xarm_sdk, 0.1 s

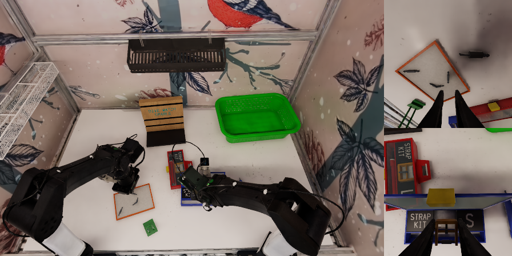R 250 -103 58, 51 -1 -86, -2 -100 0, 38. L 254 184 54, 1 -1 -100, 96 -27 1, 21. Camera -116 -58 876, 63 0 -77, -2 -100 -1
right.set_servo_cartesian([250.3, -102.9, 58.0, 179.9, -30.8, -0.9])
right.set_gripper_position(362)
left.set_servo_cartesian([254.4, 183.7, 54.4, 179.6, 0.2, 74.3])
left.set_gripper_position(200)

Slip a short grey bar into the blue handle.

right.set_servo_cartesian([252.8, -101.4, 53.3, 180.0, -30.7, -0.9])
right.set_gripper_position(0)
left.set_servo_cartesian([254.5, 184.6, 47.9, 179.7, 0.1, 74.2])
left.set_gripper_position(180)
